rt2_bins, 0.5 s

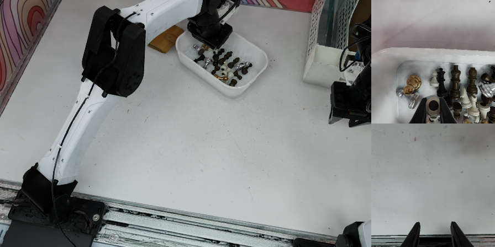R 271 -271 127, -1 -1 -100, -1 -100 1, 39. L 508 31 58, 31 -16 -94, -49 -87 -1, 18. Camera -121 3 717, 48 8 -87, 17 -98 1

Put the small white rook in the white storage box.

0 128 128 128 128 128 128 143 103 157 177 128 140 144 157
